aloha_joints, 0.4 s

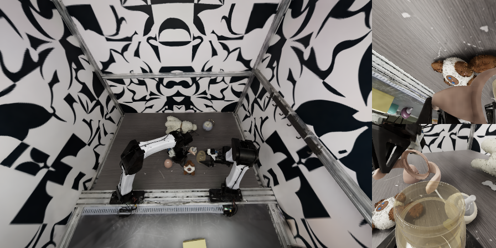R joints -10 108 24 10 -82 -72, 242 -180 53, 21 97 -13, 98 -22 -2, 67. L joints -52 119 96 -70 23 -106, 171 -41 95, -36 -18 -92, 76 -62 -18, 9. Camera -135 -57 893, 64 -1 -77, -2 -100 0
[-0.907, 2.071, 1.681, -1.216, 0.396, -1.844, 0.09, -0.177, 1.884, 0.423, 0.176, -1.433, -1.259, 0.71]

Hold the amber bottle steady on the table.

[-0.925, 1.975, 1.573, -1.136, 0.316, -1.712, 0.00, -0.211, 1.715, 0.287, 0.113, -1.431, -1.294, 0.60]
